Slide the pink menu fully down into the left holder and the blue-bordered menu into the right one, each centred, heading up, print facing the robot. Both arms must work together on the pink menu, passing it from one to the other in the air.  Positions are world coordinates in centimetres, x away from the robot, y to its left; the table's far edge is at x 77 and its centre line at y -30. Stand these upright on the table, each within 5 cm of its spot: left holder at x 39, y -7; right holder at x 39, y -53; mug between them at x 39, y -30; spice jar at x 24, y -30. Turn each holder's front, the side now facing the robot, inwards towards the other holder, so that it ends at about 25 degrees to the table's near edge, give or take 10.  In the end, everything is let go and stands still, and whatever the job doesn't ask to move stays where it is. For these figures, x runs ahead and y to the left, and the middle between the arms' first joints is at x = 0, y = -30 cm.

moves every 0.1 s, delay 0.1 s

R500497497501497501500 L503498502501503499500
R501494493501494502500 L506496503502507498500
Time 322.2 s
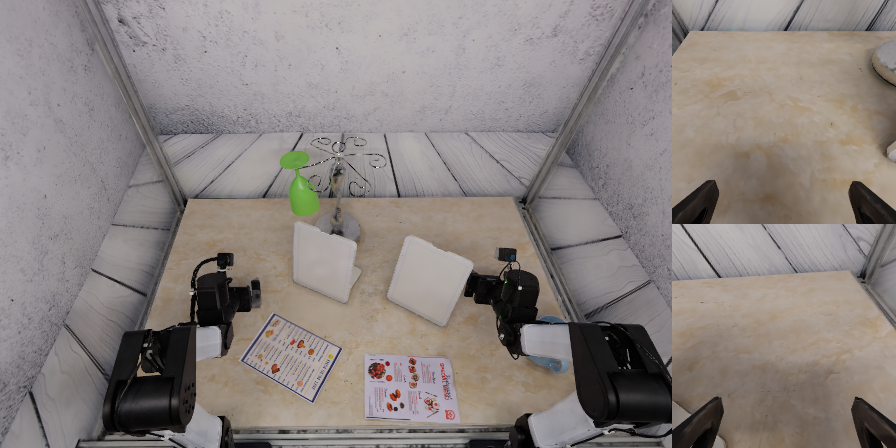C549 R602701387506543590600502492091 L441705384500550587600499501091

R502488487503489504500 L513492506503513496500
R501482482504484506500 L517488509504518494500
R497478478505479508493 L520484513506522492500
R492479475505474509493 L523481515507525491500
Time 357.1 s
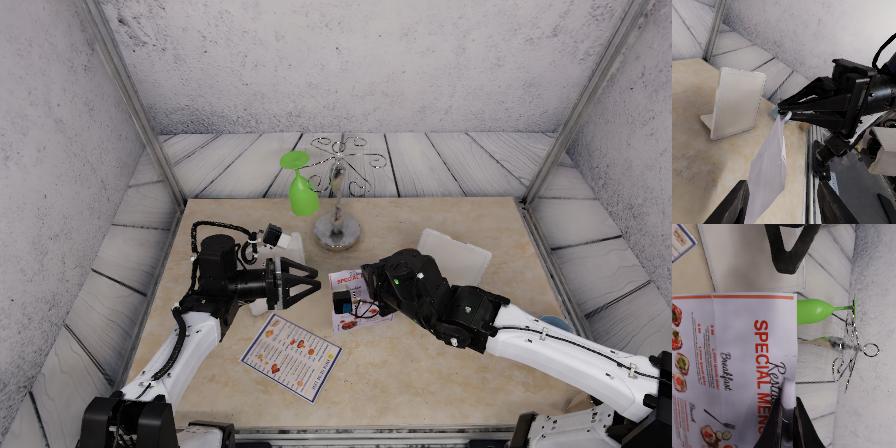C549 R519654358453549574488414549008 L496655352599509515517448416047

L518499509502497501500
L516500509502497500500
L516500509502497500500
L517499509502497500500
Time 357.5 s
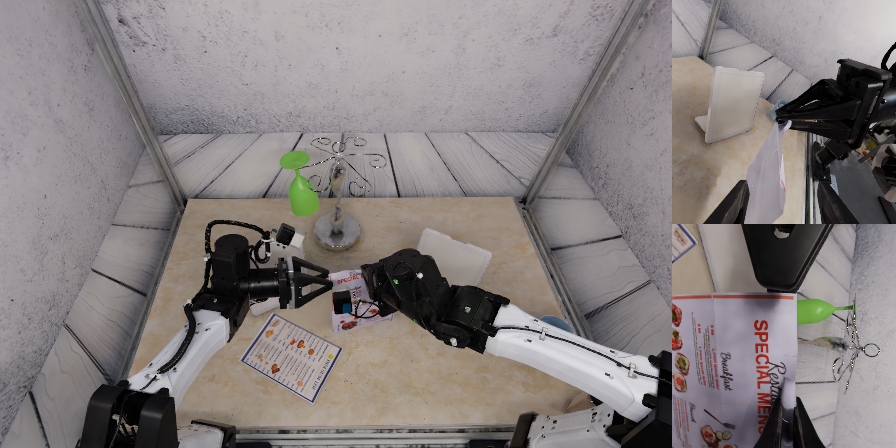C549 R519654358453549574488414550008 L502655353599510514517448416047

L516498508502497500500
L512497507503497500500
L510496508503496500500
L510496508503497500500
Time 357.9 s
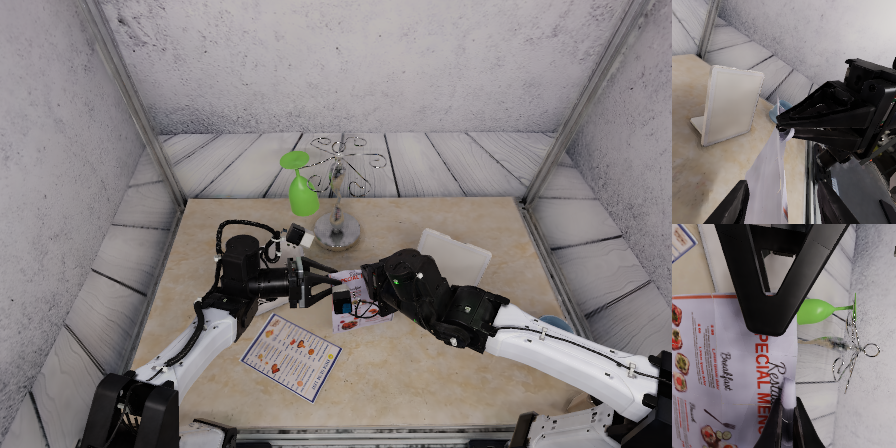C549 R519654358453549574488414550008 L506656354599510514517447417047

L511496507503497500500
L511496508503497500500
L511494508504497499500
L509493507504497499500
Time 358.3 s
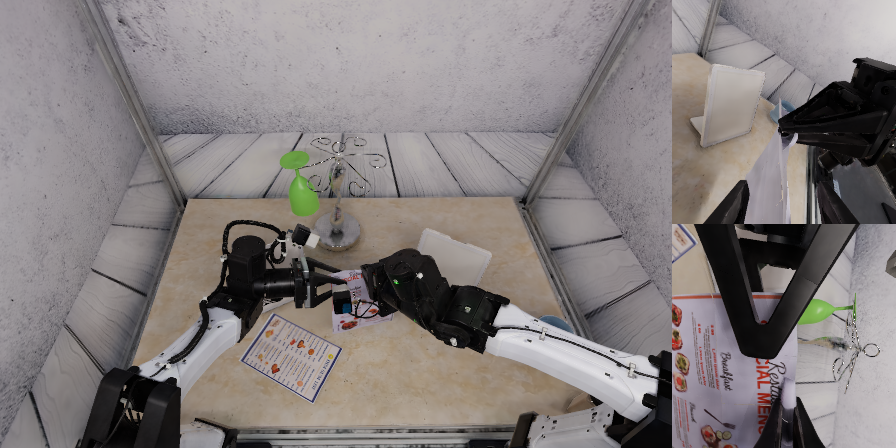C549 R519654358453549574488414550008 L508657354598511514518447417047

L507492507504498499500
L504492506504498499500
L503492506504498499500
L503491505504498499500
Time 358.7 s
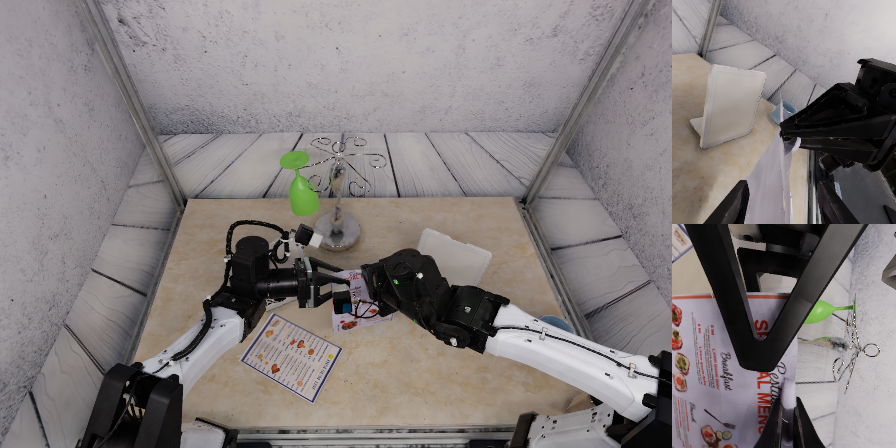C549 R519654358453549574488414550008 L510658355598511515518447417047

L503492505504498499500
L503492505504498499500
L502493504503499500500
L501494503
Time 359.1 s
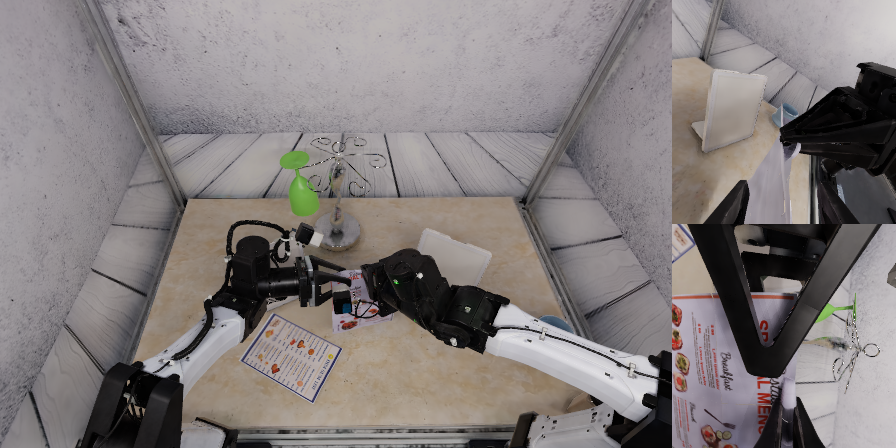C549 R519654358453549574488414550008 L510657355598510516519448416047

L501497501
hold
L500503499
L500503499
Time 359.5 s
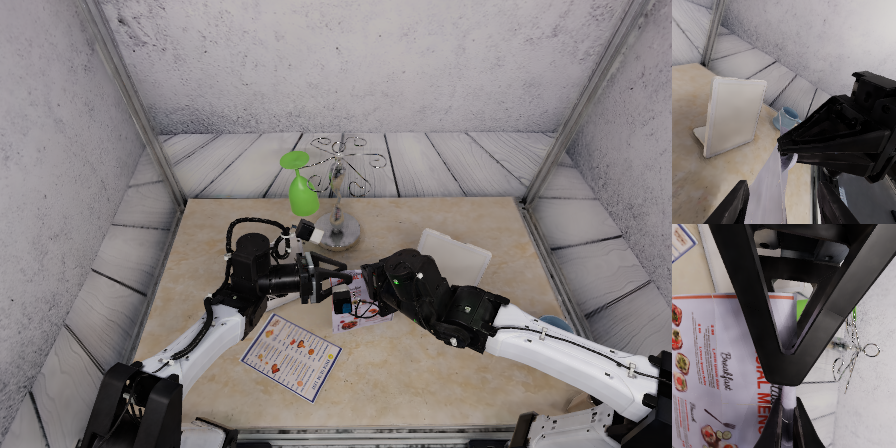C549 R519654358453549574488414550008 L511655356598509517519450416047

L500503499
L500502499
hold
hold
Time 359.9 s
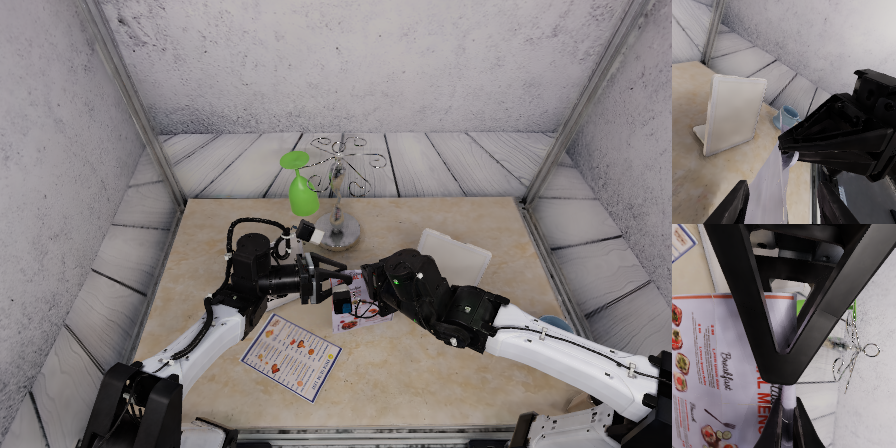C549 R519654358453549574488414550008 L511655356598510516519449416047

hold
hold
L500500500500500499483
L500500500500500499483
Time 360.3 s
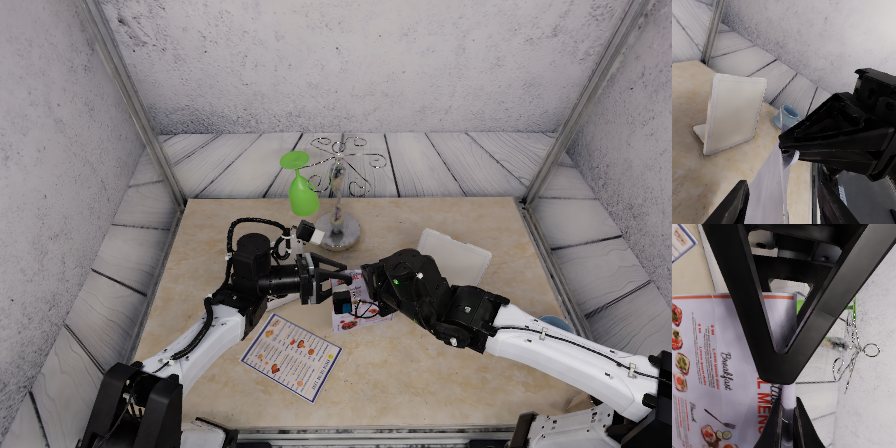C549 R519654358453549574488414550008 L511655356598510516519449416043

L500500500500500499490
hold
hold
L499502500
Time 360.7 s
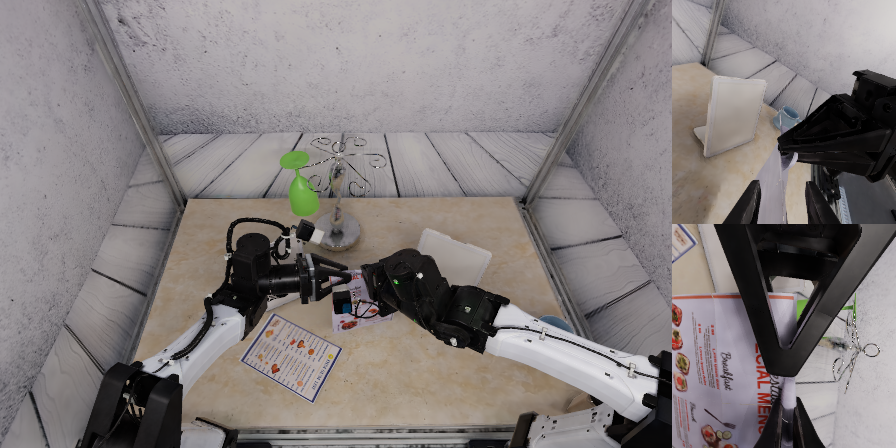C549 R519654358453549574488414550008 L511655356598509517519450415030

L499503500499500500485
L499503499499500501485
L500502500499500501492
L500502500
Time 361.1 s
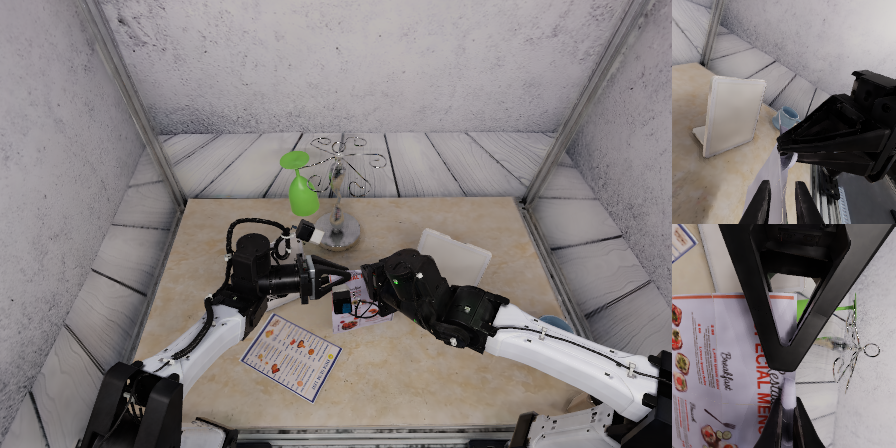C549 R519654358453549574488414550008 L511655356598509516519450415016

L499502500
hold
L500501500500500500484
L500501500500500500484
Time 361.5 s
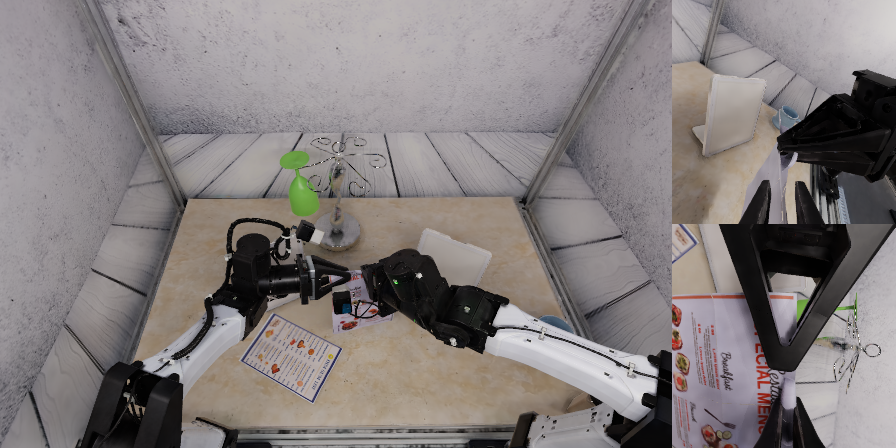C549 R519655358454549573487414550008 L511655356598509516518449416014

R500498500 L500501500500500500488
R500498500 L500500500501499500488
L500500500501500500488
R500498500
hold
R500498500
hold
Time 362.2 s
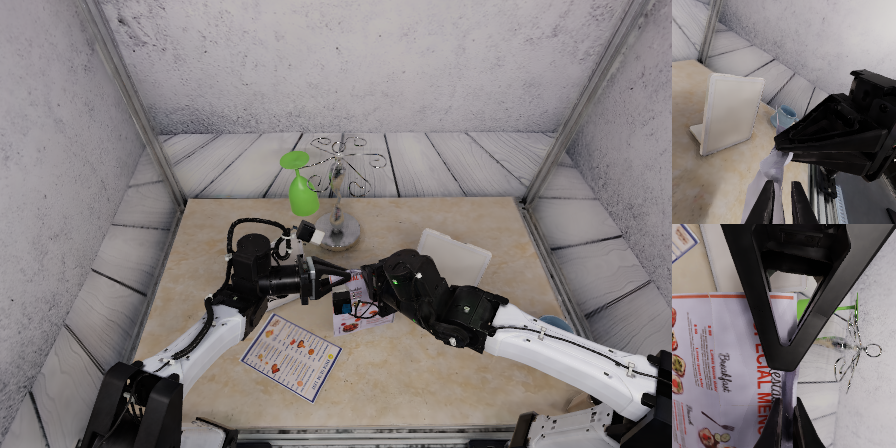C549 R519655358454550573487414550008 L511655355598509515518449416010

R500498500
hold
R500498500
R500498500
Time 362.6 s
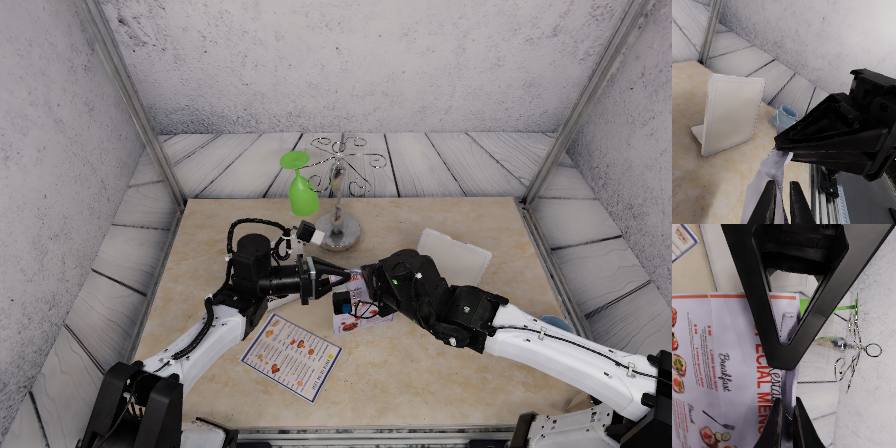C549 R519655358454550573487414550008 L511655355598509515518450415009

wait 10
R502497497501500500516
R503496495501500500516
R510489485500500500513
R516489476
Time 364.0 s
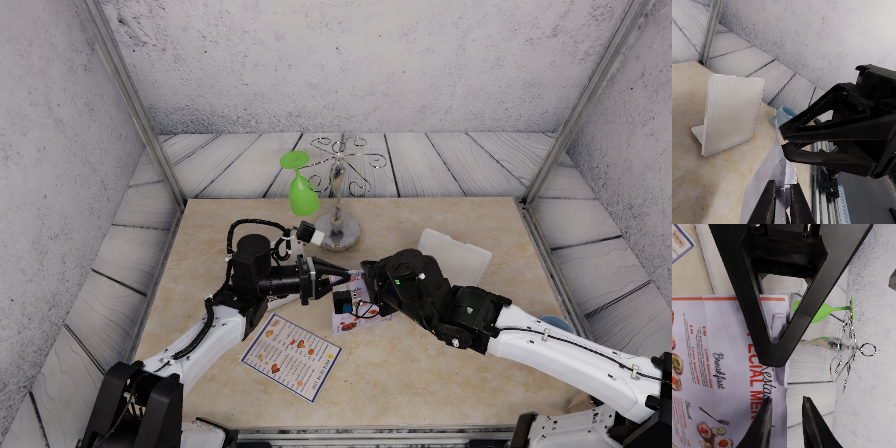C549 R519652357452547574489413548023 L511655356598509516518450415009

R521494474496500499500
R525502476494501499500
R528517485489502504500 L493492503499499500492
R528532489485501507500 L486484506499497501492
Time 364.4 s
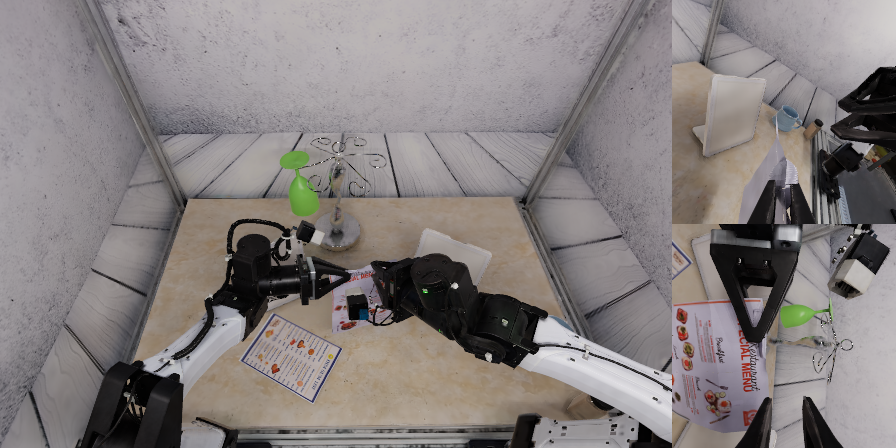C549 R524643350447541574496411546023 L511656356598510516519450416009

R526542492481499510500 L478472509500496501492
R524539495481498514500 L473459509503496500492
R512528495485497512500 L479462503504499500492
R509525494485496514500 L479464501503500500492
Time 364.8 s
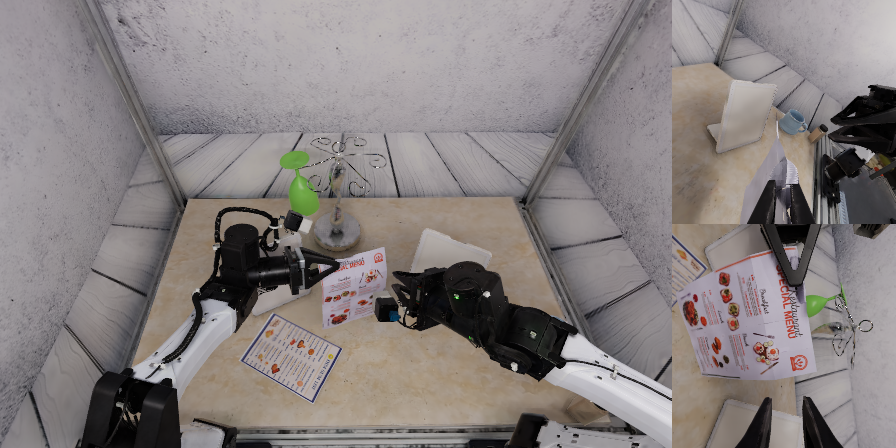C549 R534650349443544570507418557023 L504650360597511523525447419009

R508524494484495516500 L478466501501500501492
R508525496486496512500 L481471501
R502524500485496514500 L480467500502500501492
R495523504484495516500 L479467499502500501492
